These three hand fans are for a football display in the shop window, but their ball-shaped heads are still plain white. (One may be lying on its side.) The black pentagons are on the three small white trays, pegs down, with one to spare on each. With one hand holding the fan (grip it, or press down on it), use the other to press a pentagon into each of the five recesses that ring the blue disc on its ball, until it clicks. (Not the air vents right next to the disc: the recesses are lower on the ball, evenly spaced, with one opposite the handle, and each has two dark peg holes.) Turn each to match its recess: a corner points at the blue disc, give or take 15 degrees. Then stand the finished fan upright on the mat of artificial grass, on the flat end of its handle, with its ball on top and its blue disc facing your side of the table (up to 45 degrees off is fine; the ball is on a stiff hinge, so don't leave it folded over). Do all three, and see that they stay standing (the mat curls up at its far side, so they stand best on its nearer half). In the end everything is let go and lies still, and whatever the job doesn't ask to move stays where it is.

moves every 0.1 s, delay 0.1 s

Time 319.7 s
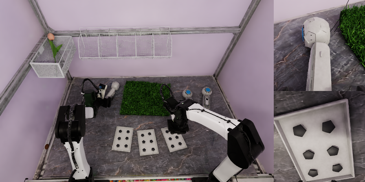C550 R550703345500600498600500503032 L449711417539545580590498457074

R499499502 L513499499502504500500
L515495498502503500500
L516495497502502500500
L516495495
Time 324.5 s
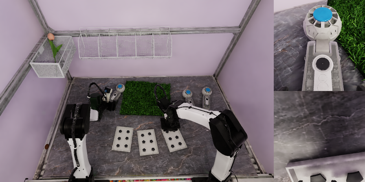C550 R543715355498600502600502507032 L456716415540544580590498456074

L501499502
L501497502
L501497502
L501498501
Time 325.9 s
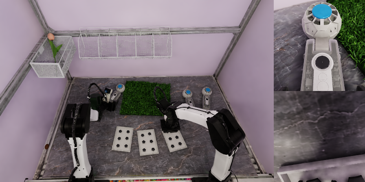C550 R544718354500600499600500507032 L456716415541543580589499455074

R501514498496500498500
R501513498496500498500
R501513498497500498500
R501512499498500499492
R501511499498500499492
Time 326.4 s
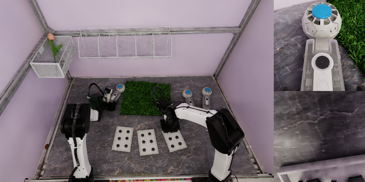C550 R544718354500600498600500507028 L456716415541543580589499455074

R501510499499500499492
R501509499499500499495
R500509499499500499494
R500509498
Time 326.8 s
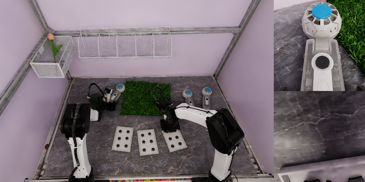C550 R543718354500600499600500507019 L456716415541543580589499455074

R501509498498500499492 L499500500500499500460
R501508498498500499493 L499500500500499500460
R501508498498500499494 L499500500500499500460
R501508498498500499504 L499500500500499500460
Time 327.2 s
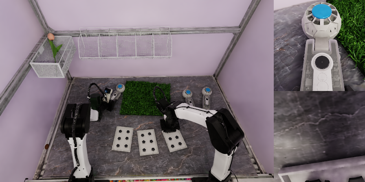C550 R543718354500600499600500507018 L456716415541543580589499455047

R501508498 L499501500500499500460
R501508498 L499501500500499500460
R501508498
R501508498
R501508498
R501508498
R501508498
R501508498
R501508498
R501508498
R501508498
R501508498
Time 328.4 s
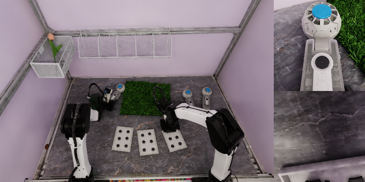C550 R543718354500600499600500507018 L456716415541543580589499455047

R501508498
R501508498
R501508498
R501503500 L500491500499501499490
R502497501 L501482500499502499490
R501486501499500501500 L502468496495507496490
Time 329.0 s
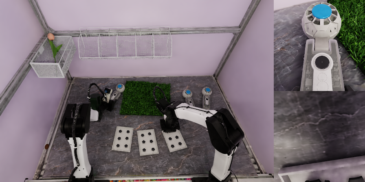C550 R543718354500600499600500507018 L456716415541543581590499456047

R501474502501501502500 L505453492492512493490
R496461507503501505500 L507450487492515491490
R490449513506501508500 L511449485495516490490
R486441517509501511500 L515455482497516491490
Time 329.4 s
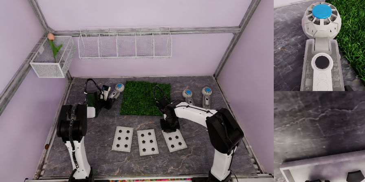C550 R543715354500600497600500507018 L455710413546548574587490452047

R482439519510501512500 L518461479497516492490
R481443519509500512500 L517461478498515492490
R479446520509500512500 L516457479500515492490
R485457514507501509500 L512458486503512493490
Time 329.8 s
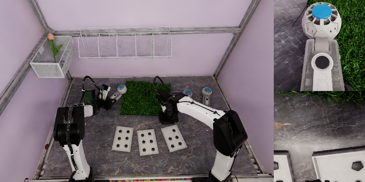C550 R537702361490599505599509508018 L458707407557551565581479446047

R484459516506501509500 L512459485503513493490
R482459519507501509500 L513461482502513492490
R477455524508501511500 L514461479502514492490
R482467519506501509500 L513461483504512493490
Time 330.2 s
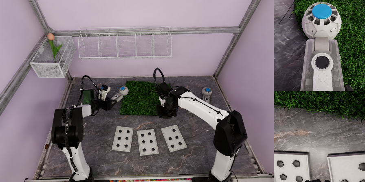C550 R530690367481597513598518508018 L460703401564550558576472441047

R482472518505501508500 L514463481503512492490
R479472520505502508500 L514467478502513492490
R473466526506502510500 L515469473500514491490
R479469521506501509500 L513471476501512492490
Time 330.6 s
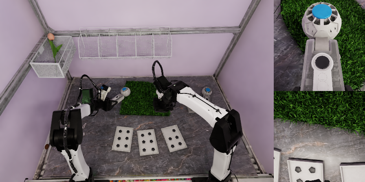C550 R525686373476596517597523508018 L462700398569549553571468437047

R478471520506501509500 L513477474500513491490
R476472521506501509500 L514484471499515490490
R470470527507501511500 L515490467497517488490
R476474520506500509500 L514489471498514489490
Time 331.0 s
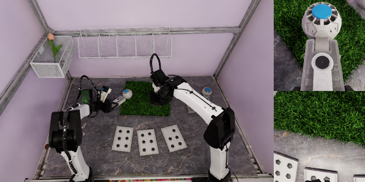C550 R518680380469592522595530508018 L464700393575547547565463433047

R476477521506500509500 L512487478499511491490
R472479524507500510500 L509486484500509493490
R468479528508501511500 L507484489501507493490
R473481523507501510500 L507484490502507494490
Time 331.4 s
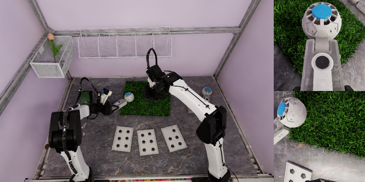C550 R509677388462589526592537509018 L466701389579546541559459431047

R477487520507501509500 L506483491502506494490
R481490517507500508500 L506484492502505494490
R482493517507500508500 L504485495502504495490
R482493516507500508500 L503487497502503497490
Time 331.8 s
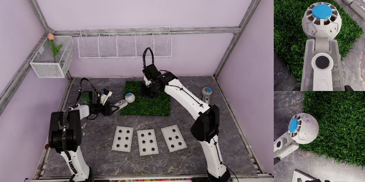C550 R504679392459587528591540510018 L467699387582542538555457429047

R484493515507500507500 L502489499502502498490
R486493513506500506500 L501493501
R487495512506500506500 L500495502
R488495511505500506500 L499497503
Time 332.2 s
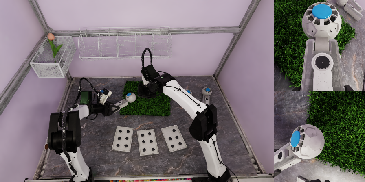C550 R501680394456585530590543511018 L468697386584540536553456427047

R489495511505500505500 L499498503
R489493511505500505500 L499499503
R490492509505500505500
R492489508505500505500
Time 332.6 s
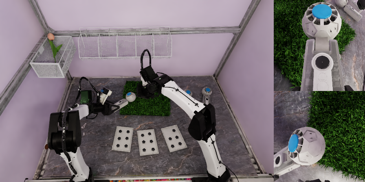C550 R500682395455584531589544511018 L468696386584540537553457427047

R494487507505500505500
R495487506504500504500
R495486505504500504500
R496486505504500504500
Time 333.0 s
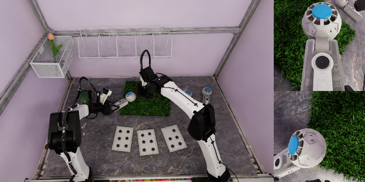C550 R499683396454583532589544511018 L468696387584540537553457427047

R496486505504500504500
R497487504503500503500
R498489502502500502500
R499490502
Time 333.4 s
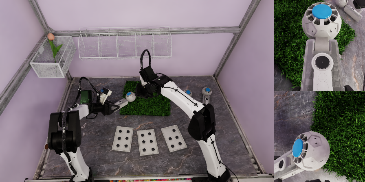C550 R498682397453582533588546512018 L468696387584540537553457427047

R500492501
R501495500
R501498500
R501498500
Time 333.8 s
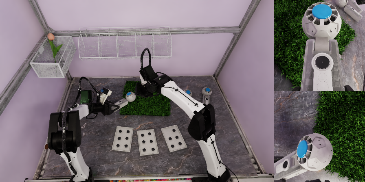C550 R497680397452581534587547513018 L468696387584540537553457427047

R501498500
R501499499
R502500499
R502500499
R502500499
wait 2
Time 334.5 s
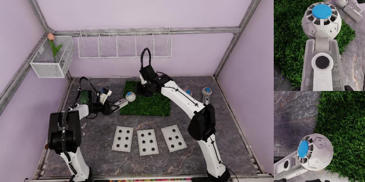C550 R497680397452581534587547512018 L468696387584540537553457427047

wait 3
R496503500
R493506500
R492509500
R492509500
R491512502
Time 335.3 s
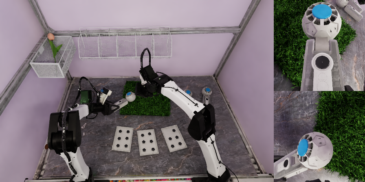C550 R497680397452581534587547512018 L468696387584540537553457427047

R491514504
R492517505
R491519506
R490521507
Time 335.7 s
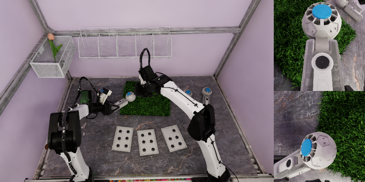C550 R496680397451580534587548513018 L468696387584540537553457427047

R491522506
R492520505
R493516505
R493515505
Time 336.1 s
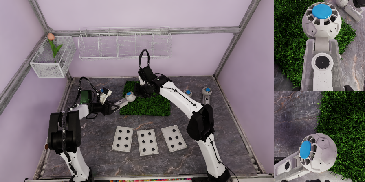C550 R495681397451580534587548513018 L468696387584540537553457427047

R494515504
R494515504
R495514503
R497510502
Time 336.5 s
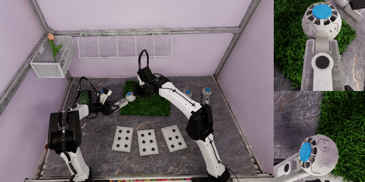C550 R494683398451580534587548513018 L468696387584540537553457427047

R499504502
hold
R501499501
hold
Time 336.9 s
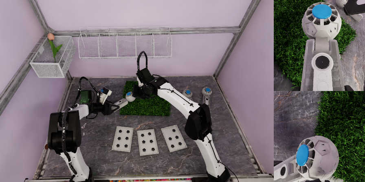C550 R493685398451581533587547513018 L468696387584540537553457427047

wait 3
R500501500
R500502500
R499503501
R498504501
R498505501
R498506501
R497507502
R496507502
R495509503
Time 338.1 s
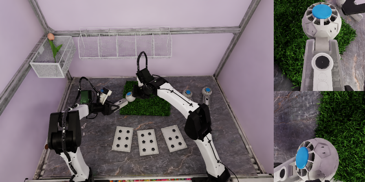C550 R493686399451581534587547513018 L468696387584540537553457427047

R494508503
R494509504
R494509504
R495508503 L502498499
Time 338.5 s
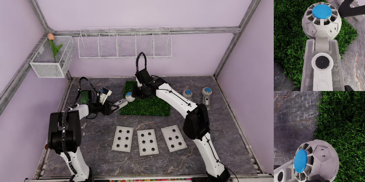C550 R492688400451580534587547513018 L467697387583541538554457428047

R496507501 L503497498
R497506500 L503497498
R497506500 L503497498
R498506500 L502497498
R500503500 L502497498
R503500500 L502497498
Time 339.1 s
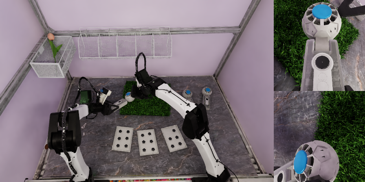C550 R491689400451580534587548513018 L467697387583541538555457428047

R505499499 L502497498
R507499498 L502497498
R507499498 L502497498
R507499498 L502497498
R506498498 L502497498
R507498498 L502497498
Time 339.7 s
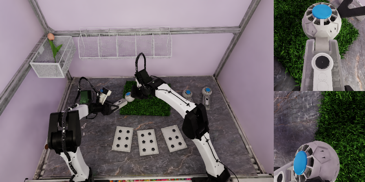C550 R491689400451580534587548513018 L467697387583541538554457428047

R506497497 L501499499
R505498496
R504498496
R504498497
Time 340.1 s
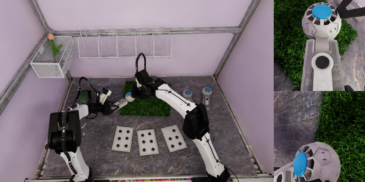C550 R491689400451580534587548514018 L467697387584540537553456427047

R503499497
R503499498
R503499498
R502499499
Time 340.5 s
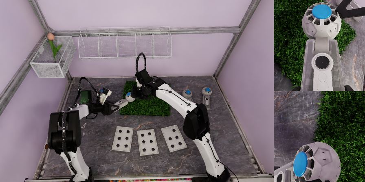C550 R492689399451581534587547513018 L468697386584540537553456427047

L498499502
L498499502
L498499502
R501498500501501500527 L498499502
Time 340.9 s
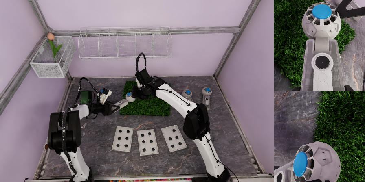C550 R492689399451581533587547513018 L468697386584540536552456427047

R501497500501501500527 L498499502
R503491498501501501516
R503484497
R507475494503500502500
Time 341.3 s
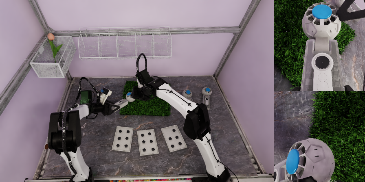C550 R494690397454583531588545511043 L468696387584539537552457427047

R509467493504500503500
R515462489501500501500
R520462485499499498500 L499502500
R521467484497499496500 L499502500
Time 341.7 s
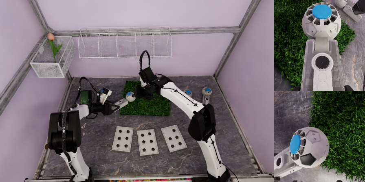C550 R500681394455584530589544510043 L468696387584539537552457426047

R526477480495499495500
R530486476494498494500 L499502500
R534494473493498494500
R535503474493498494500 L505501496496497503490
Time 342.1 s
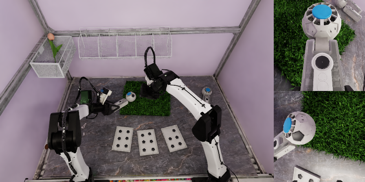C550 R510676387461589524592538507043 L468696387584539537552457426047

R533509475493498493500 L512501493493495504490
R530512476493498494500 L516501489490493505490
R528514478494498494488 L521505483487491506490
R529515478494498494488 L520510481484489506490
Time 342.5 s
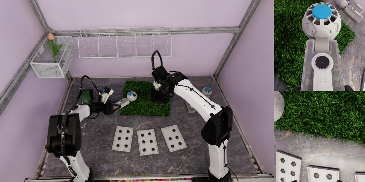C550 R523680378470594514595530504038 L472693384581544538556457429047

R529516480494498494493 L516511482483486507490
R529518481494498494500 L513511482484484507490
R528520481494498494500 L511511482485482507490
R527521481494498494500 L509511482485481506490
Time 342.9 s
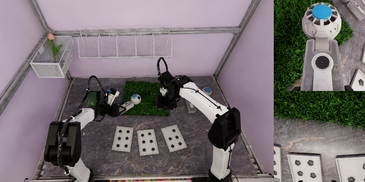C550 R532685371476597506597524502032 L478693379576552539564453439047

R527523483495498493500 L506511483486479505490
R527525484495498493500 L504510483487478505490
R527526484495498493500 L502510483488478505490
R525529486495498493500 L501508485490477504490
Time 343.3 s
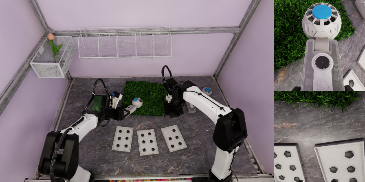C550 R544694362485599494599515501032 L483692371566560544575450456047

R522530489496498493500 L498508486492476503490
R519530492497498494500 L496509486493477502490
R512522497499498496500 L494509492494481502490
R507521502500498497500 L493508496496482501490
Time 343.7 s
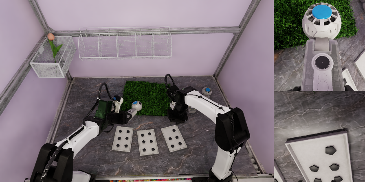C550 R550702357492599487600509501032 L485691365559564549581449469047

R502521505500498498500 L493508498497483501490
R501524504500499497500 L493508496497485501490
R502526503499499497500 L494505498499487501490
R502526502498500497500 L494504500499488501490
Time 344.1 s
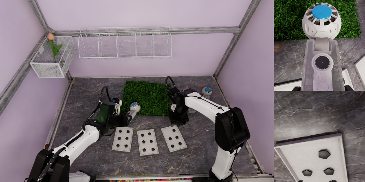C550 R552706357494599486600506502032 L485691363553565554583448481047

R501524503498500497500 L495506500499489501490
R500522503498500497500 L495507500499490501490
R500522503498500497500 L494508500499491501490
R501522501498500497500 L494507500500491501490
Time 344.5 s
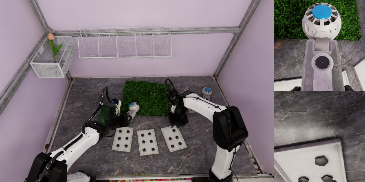C550 R553710357495599485600505502032 L485691362550566556584448486047

R501522501498500497500 L495506500500491501490
R501518501 L496506501500493501490
R500516502 L496506502500494501490
R500514501 L495507503500494502490
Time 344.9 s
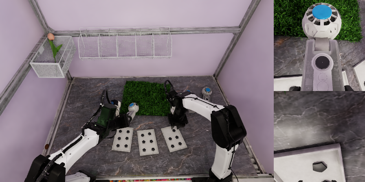C550 R553712357497599484600504502032 L485691361549565557584447488047

R500513501 L495507503500495502490
R500513501 L495507503500495502490
R499513501 L496507503501495502490
R499511501 L497506503501496501490
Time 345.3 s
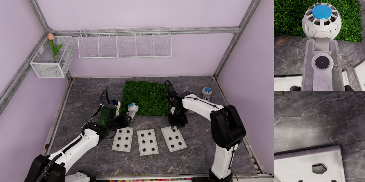C550 R553713357497599484600503502032 L484691361548566558585448490047

R499507500 L498503503
R499502501 L500498505
L501497505
L501498503
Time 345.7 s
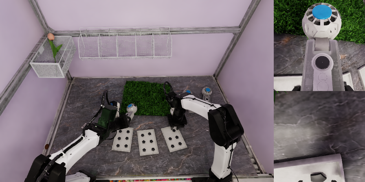C550 R553715357498599483600502502032 L484693361545566559585449492047

hold
hold
hold
L500502499
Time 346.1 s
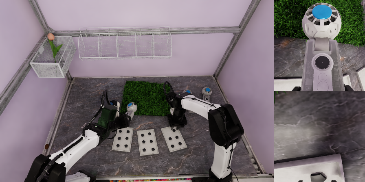C550 R553715357498599483600502502032 L484692361545565561585448492047

L500502499
hold
L500502500
L500502500
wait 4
R500504498498498500500
R500509495497496499500
R500512494496496499500
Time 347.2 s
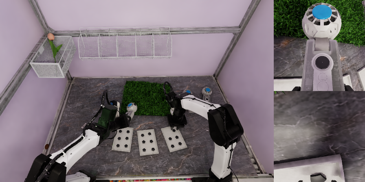C550 R554716357499598482600502502032 L484692361545566560585448492047

R501511495496497499500
R500508495497497499500
R500509495496498499500
R501512494496498498500
